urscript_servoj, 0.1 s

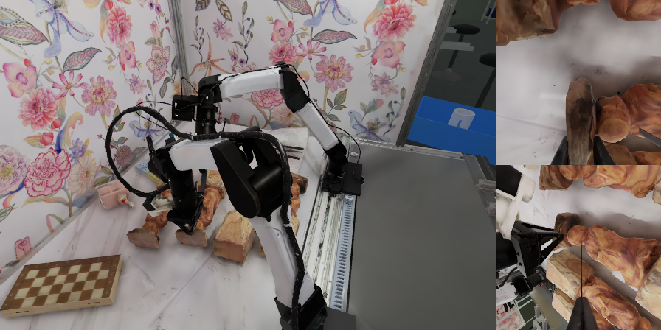R joints 26 129 121 -73 -41 15, 374 -2 159, -17 64 -75, 19 -73 -66, 1. L joints -24 115 90 -65 1 -33, 345 150 74, 0 -1 -100, 15 -99 1, 23. Camera 11 595 675, 28 -75 -59, -94 -34 -1
servoj([0.4486, 2.2457, 2.1149, -1.2754, -0.7107, 0.2559]) # right
rq_move(251) # right
servoj([-0.4191, 2.0041, 1.5636, -1.1317, 0.0095, -0.5689]) # left
rq_move(192) # left

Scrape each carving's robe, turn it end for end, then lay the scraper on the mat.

servoj([0.3463, 2.1375, 1.9689, -1.2819, -0.6597, 0.2486]) # right
rq_move(255) # right
servoj([-0.4174, 2.0050, 1.5569, -1.1375, 0.0087, -0.5672]) # left
rq_move(255) # left
